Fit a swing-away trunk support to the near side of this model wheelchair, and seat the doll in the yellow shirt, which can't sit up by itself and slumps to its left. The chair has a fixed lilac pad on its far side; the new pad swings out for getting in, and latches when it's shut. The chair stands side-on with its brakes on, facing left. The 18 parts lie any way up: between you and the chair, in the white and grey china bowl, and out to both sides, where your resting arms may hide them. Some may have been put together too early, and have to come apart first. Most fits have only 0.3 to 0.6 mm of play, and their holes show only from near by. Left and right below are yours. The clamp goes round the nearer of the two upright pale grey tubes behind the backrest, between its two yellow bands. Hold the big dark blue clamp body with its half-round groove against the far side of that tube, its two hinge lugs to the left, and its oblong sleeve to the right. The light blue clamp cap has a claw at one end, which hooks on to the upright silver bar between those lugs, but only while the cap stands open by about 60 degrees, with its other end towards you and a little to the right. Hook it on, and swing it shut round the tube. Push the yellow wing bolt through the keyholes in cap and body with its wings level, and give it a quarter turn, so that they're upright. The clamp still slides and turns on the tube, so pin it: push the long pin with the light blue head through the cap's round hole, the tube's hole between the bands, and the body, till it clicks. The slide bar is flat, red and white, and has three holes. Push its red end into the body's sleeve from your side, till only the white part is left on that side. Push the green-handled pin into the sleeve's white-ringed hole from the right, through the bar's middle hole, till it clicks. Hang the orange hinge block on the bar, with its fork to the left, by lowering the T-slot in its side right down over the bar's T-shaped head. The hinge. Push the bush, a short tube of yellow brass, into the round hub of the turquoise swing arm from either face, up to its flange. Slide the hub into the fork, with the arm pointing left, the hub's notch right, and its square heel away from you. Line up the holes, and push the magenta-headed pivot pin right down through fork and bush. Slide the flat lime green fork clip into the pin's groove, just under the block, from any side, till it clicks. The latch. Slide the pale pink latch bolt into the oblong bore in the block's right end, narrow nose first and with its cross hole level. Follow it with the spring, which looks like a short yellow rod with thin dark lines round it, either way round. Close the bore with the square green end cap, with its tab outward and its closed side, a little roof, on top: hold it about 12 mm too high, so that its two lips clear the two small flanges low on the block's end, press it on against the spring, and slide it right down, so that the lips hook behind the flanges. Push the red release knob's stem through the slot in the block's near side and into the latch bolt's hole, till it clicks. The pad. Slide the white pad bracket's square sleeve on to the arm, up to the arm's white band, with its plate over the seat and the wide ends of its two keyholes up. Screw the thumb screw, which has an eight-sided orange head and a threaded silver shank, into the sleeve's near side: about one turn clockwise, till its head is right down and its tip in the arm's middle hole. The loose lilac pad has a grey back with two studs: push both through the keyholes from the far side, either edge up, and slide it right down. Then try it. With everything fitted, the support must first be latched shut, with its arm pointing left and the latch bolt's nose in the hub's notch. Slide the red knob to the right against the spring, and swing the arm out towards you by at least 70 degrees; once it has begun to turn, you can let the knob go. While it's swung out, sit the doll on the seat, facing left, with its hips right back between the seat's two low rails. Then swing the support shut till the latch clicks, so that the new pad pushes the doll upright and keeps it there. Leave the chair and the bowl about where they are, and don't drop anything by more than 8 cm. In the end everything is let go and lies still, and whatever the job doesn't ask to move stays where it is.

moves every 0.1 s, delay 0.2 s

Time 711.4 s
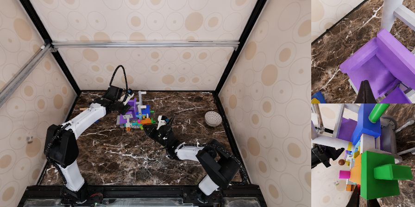C551 R485685363430526567541591508013 L457681397524579557580518442000

R520505508499508497500
R520505508499508498500
R518506508499508498500
R515506507499507498500
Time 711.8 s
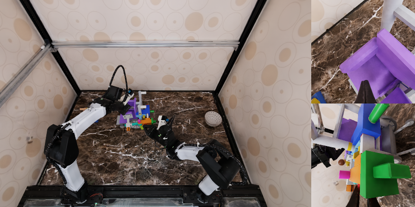C551 R486685363431526567542590508013 L457681397524579557580518442000

R512506507499506498500
R511506507499506498500
R511506507499506498500
R511505507499506498500 L499500496
R511506507499506498500 L499501491
R511506507499506498500 L496501488500498499500
R511506507499506498500 L493496488501495499500
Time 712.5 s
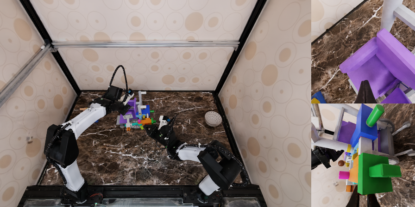C551 R487685364431526568542590508013 L457682396523580556579518442000

R511506507499506498500 L491489488503493498500
R511506507499506498500 L490491487502492498500
R511506507499506498500 L489491486502491498500
R511506507499506498500 L489491485502491498500
